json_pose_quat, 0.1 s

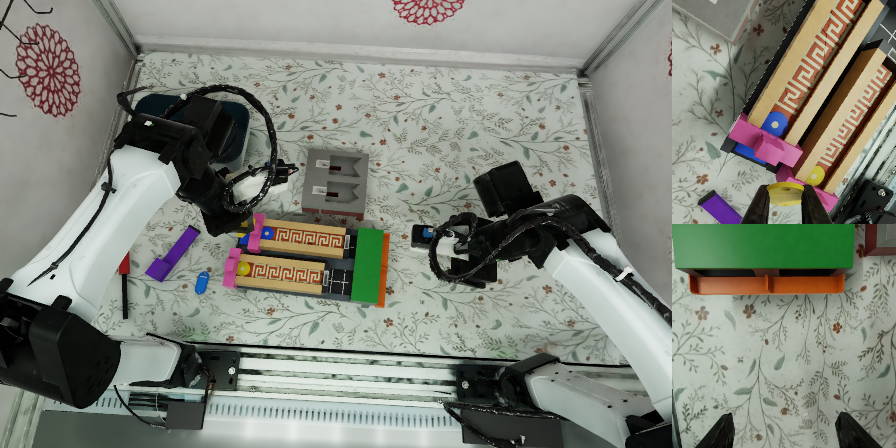R 210 -163 132, 3 33 -94, 100 -7 0, 67. L 248 197 160, -7 -28 -96, -87 -46 20, 21. Camera 25 37 800, 34 0 -94, 5 -100 2
{"right": {"position": [0.210, -0.163, 0.132], "rotation": [0.113, -0.722, -0.671, -0.124], "gripper": 0.067}, "left": {"position": [0.248, 0.197, 0.160], "rotation": [0.139, 0.854, -0.500, 0.041], "gripper": 0.021}}

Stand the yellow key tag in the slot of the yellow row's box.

{"right": {"rotation": [0.113, -0.721, -0.672, -0.124], "gripper": 0.066}, "left": {"position": [0.236, 0.161, 0.178], "rotation": [0.213, 0.799, -0.546, 0.135], "gripper": 0.006}}
